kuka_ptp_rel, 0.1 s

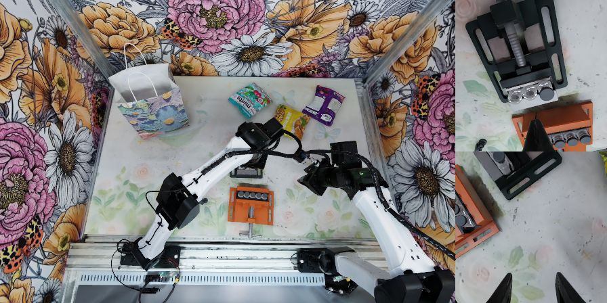R joints 8 77 57 -51 -20 -43, 272 -209 131, 25 37 -90, 81 -58 -2, 42. L joints -46 130 123 -79 -1 -31, 319 -25 114, 6 -4 -100, -27 -96 2, 0. Camera 58 51 912, 35 0 -94, 4 -100 1

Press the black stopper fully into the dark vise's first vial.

R: PTP_REL {A1 -0.14, A2 0.07, A3 0.10, A4 -0.05, A5 -0.05, A6 -0.14}
R: GRIP(42.2)
L: PTP_REL {A1 0.02, A2 0.88, A3 0.99, A4 -0.21, A5 0.23, A6 -0.14}
